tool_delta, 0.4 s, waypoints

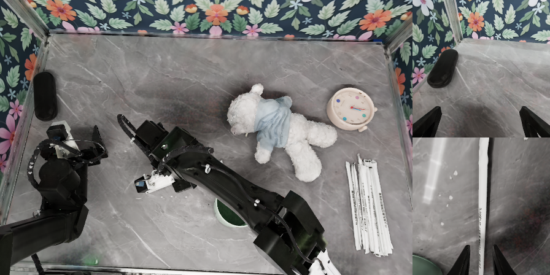R -66 725 129, -2 100 -2, -38 2 92, 28. L -345 672 230, -22 29 93, 97 6 22, 96. Camera 762, -1 95 31, 100 1 0

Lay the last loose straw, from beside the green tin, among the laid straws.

R501501527500500500501 L500500500
